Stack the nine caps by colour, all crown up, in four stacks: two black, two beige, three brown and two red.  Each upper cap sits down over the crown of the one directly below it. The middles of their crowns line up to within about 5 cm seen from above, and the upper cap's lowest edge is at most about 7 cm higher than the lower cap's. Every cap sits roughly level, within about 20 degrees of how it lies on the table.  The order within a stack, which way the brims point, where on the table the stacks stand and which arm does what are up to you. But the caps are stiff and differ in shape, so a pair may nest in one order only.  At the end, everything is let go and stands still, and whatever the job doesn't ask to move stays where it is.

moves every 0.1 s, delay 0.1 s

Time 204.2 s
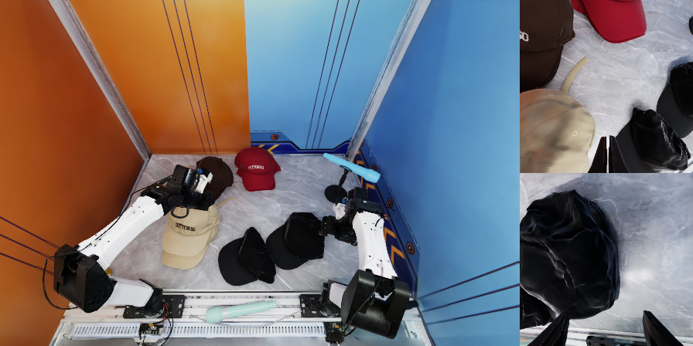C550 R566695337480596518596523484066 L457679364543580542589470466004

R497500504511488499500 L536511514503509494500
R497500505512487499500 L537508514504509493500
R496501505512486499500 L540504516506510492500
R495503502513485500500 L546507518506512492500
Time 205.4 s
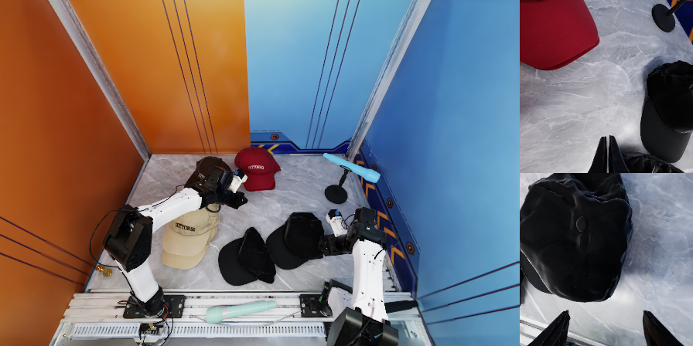C550 R564697329477592533596516522066 L487694376562572531573461443004

R495502504512487499500 L539504513506512493500
R495502505512486499500 L539506512506512493500
R495504504513485500500 L540506512506512492500
R494506502513484500500 L544509515506513491500
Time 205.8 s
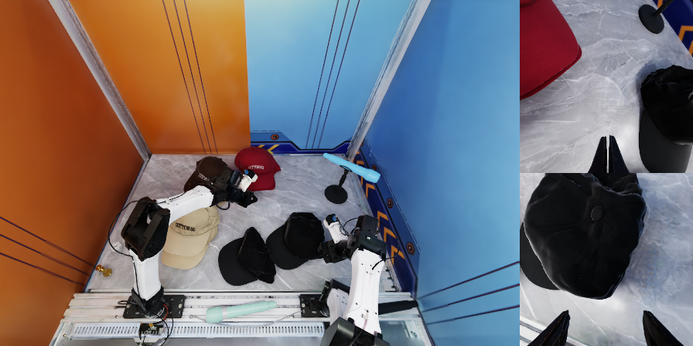C550 R564699327475589538593511534066 L498698380568568526565459436004

R494504504512486500500 L537509511505511493500
R494505506512486500500 L531509508505510493500
R495507506511488500500 L527506506505510494500
R495509506510490500500 L525506507506509494500
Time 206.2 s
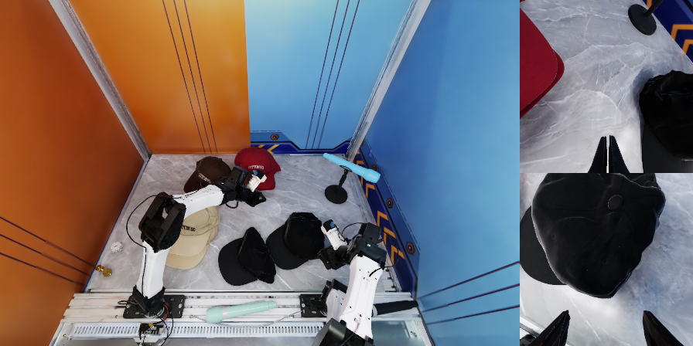C550 R563703324472586542589507546066 L507704384574564521557457430004

R496506507510491500500 L523507505505509494500
R497503509509492500500 L519507503504508495500
R498502509508493501500 L518504503504507495500
R498502509508494501500 L516502503504506496500
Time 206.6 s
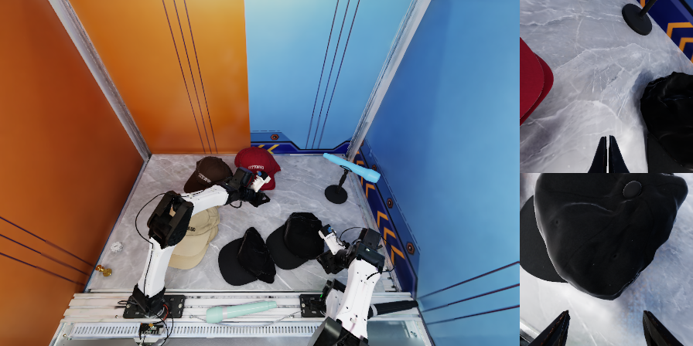C550 R562705323470585543586504551066 L511707385576562519553457427004

R498502508507495502500 L516501502504506496500
R497503508507495502500 L516502502504506496500
R497502508507495502500 L515504502503506496500
R497501508507496502500 L513504501503505497500
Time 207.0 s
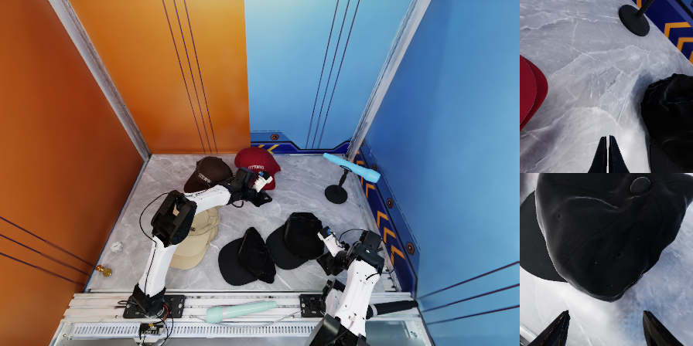C550 R562707323469584544584502555066 L514709386578560517550457425004

R498498508506497502500 L511502500503505497500
R498497509506497502500 L509499499503504497500
R498497509505498502500 L509498500503504497500
R498497509505498502500 L509498500503503497500
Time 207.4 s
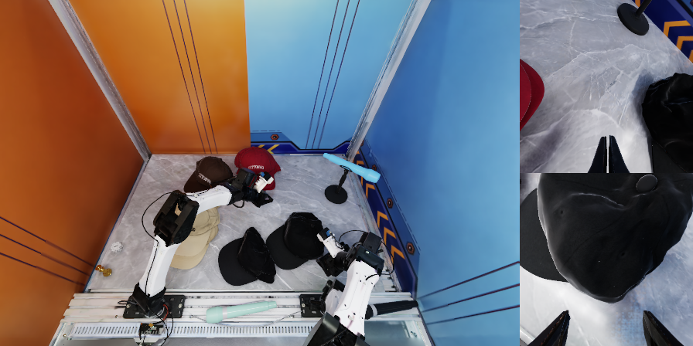C550 R562708323469584545583501556066 L514709387578560517549457424004

R498497508504499502500 L509499499502503498500
R498497508504499502500 L508499499502503498500
R498497508504499502500 L508499499502503498500
R498497508504499502500 L508500500502503498500
R498497508504499503500 L508500500502503498500
R498497508504499503500 L508500500502503498500
R498497508504499503500 L507500499502503498500
R498498508504499502500 L507500499502503498500
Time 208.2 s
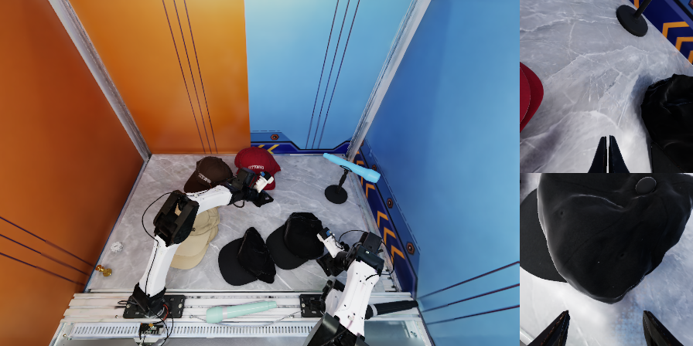C550 R562708323469583545583501556066 L515709387579559517548457424004

R498498508504499503500 L506500499502503498500
R498498506503499502500 L506500499502503498500
R498499505502499502500 L505500500502502498500
R498499505502499502500 L505501500
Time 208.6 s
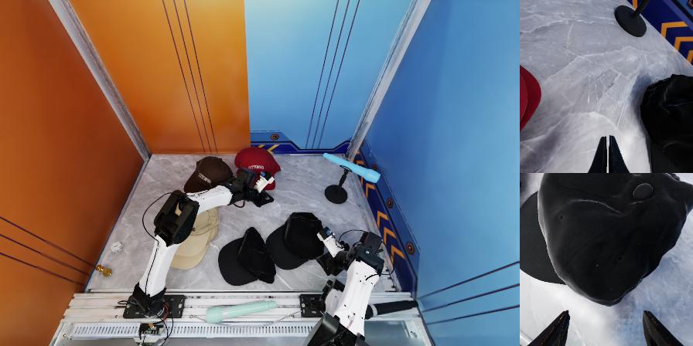C550 R562707324468583547583500556066 L515709387579559516548457423004

R499499505 L505501500
R499499505 L505501499
R498499505 L504502499
R498499505502499502500 L504502499
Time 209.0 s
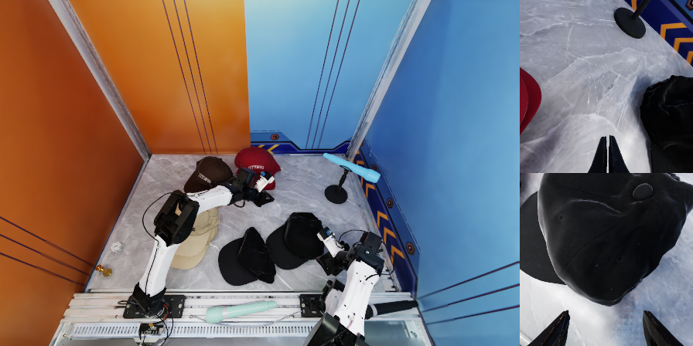C550 R562707324468583547583500556066 L515709387580558517547458423004

R498499504 L504502499
R498499504 L504502499
R498499504 L504502499
R498499504 L504502498
R498499504 L503501499
R498499504
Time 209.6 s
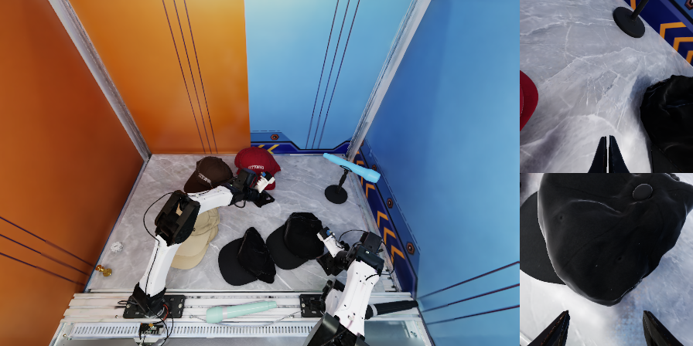C550 R562707324468583547583500556066 L516709386580558516546458422004

R498499504
R498499504
R497507506
R496515507502499502500
R497520509
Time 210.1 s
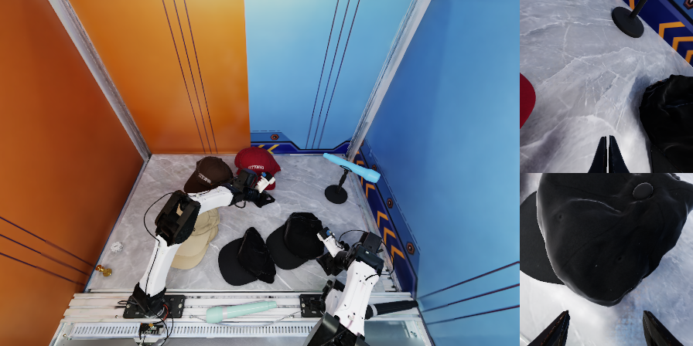C550 R562709324468583547582500557066 L516709386580558516546458422004

R497520510
R500515512
R501513512503501501500
R499509514503501501500
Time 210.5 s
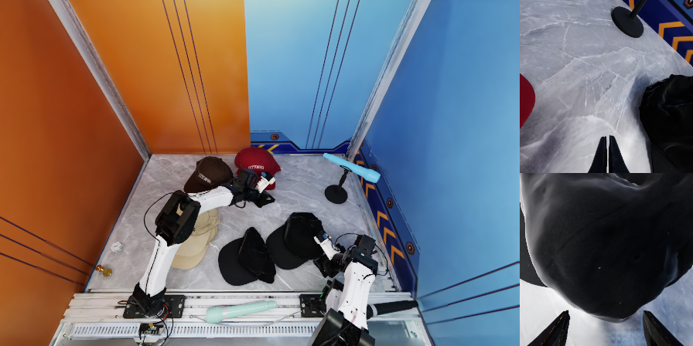C550 R561716325467582546582501558066 L516709386580557516546458422004

R496508516
R495504522502498501500
R497502527502496500500
R499500531501493500500
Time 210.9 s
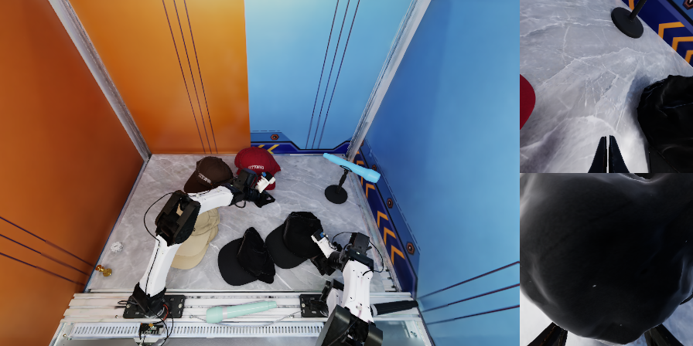C550 R558719328463582543579503561066 L516709386580557516546458422004

R502496536504490499500
R504491541506488498500
R502491542507486498500
R500491537508486498500
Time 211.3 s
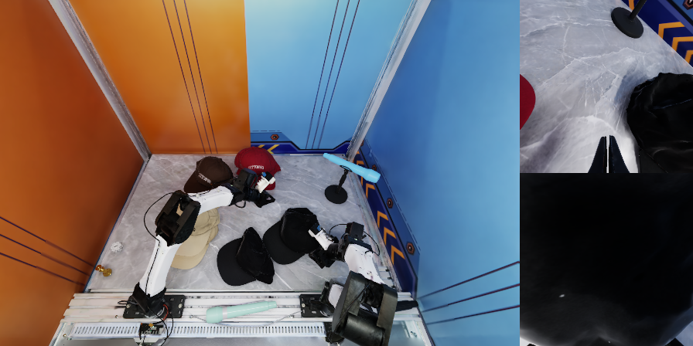C550 R557720334458583536573507568066 L516709386580557516546458422004

R498492533508487499500
R497493523507491500500
R497494516506494501500
R500492507505501501500
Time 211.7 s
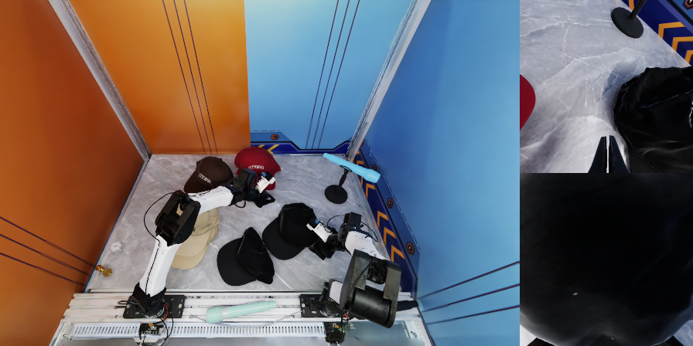C550 R558719341456583534566504575066 L516709386580557516546458422004

R503490501504506501500
R506489495504511501495
R506491490502513502495
R504496488499513503500
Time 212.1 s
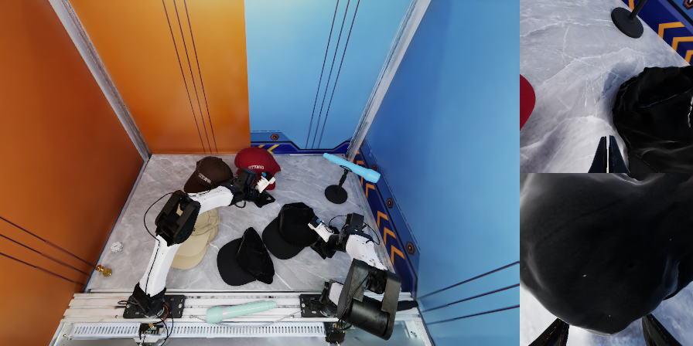C550 R560716340460582542570498571062 L516709386580557516546458422004

R502499491498509503500
R502500493497508503500
R503500493498508502500
R503500492498509502500
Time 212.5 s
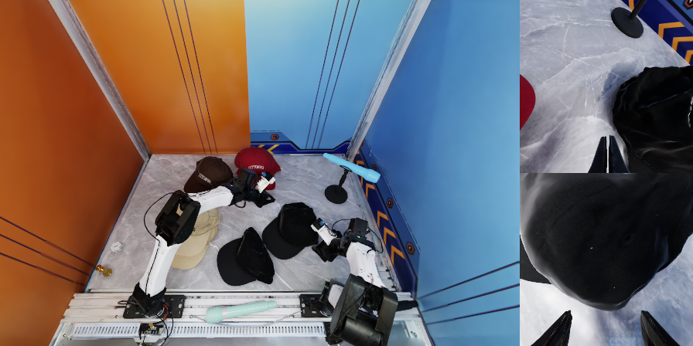C550 R560715338462581545576499565062 L516709386580557516546458422004

R504499492498509502500
R504500492498509502500
R504501494498507502500
R501502496498505501500
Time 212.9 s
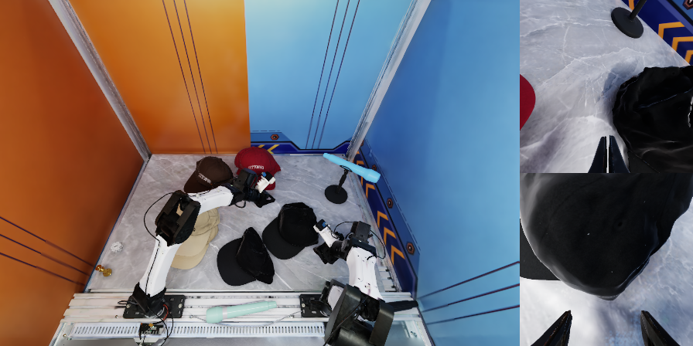C550 R562714335465581547580499560062 L516709386580557516546458422004

R501502498498503501500
R500502499498502501500
R500502500
R500502500
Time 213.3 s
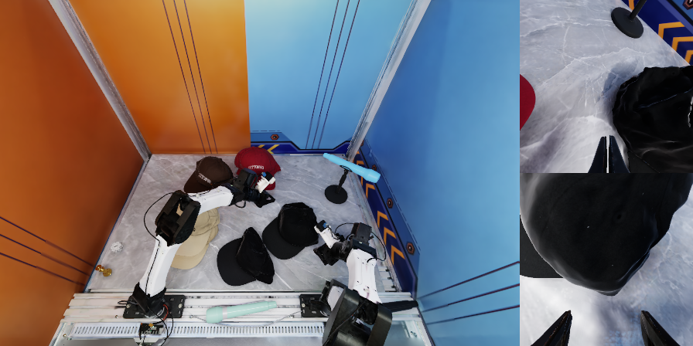C550 R562714335465581547581500559062 L516709386580557516546458422004

R501502501
R501502501
R501502501
R500502501
R501502501
R501502501
R501502501
R501502501
R501502501
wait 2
R501500502
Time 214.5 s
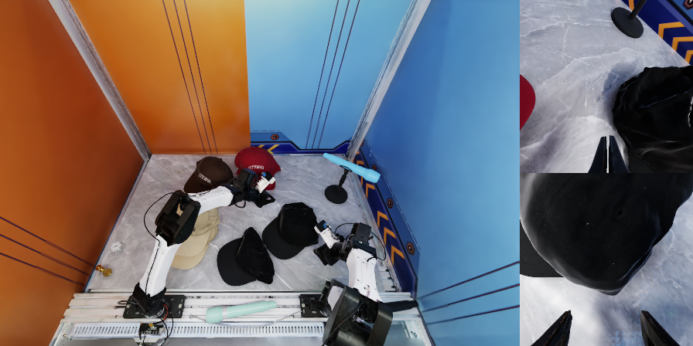C550 R562715335465582546581502558062 L516709386580557516546458422004

R501500502
hold
hold
hold
